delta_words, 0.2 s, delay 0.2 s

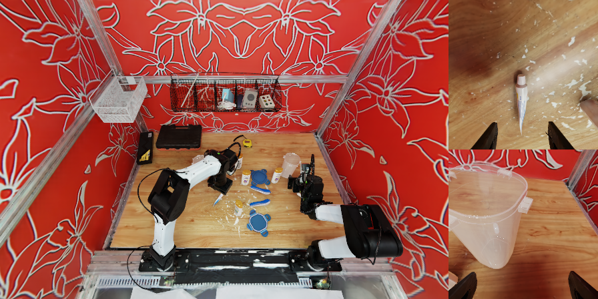R 382 790 486, 13 43 89, 99 -14 -8, 94. L -19 805 417, 2 100 -1, 85 -2 -53, 50. Camera 873, 0 76 65, 100 0 0

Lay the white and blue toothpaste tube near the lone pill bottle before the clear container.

L left 1 down 10 away 2 cw 2 tipleft 1 open 1
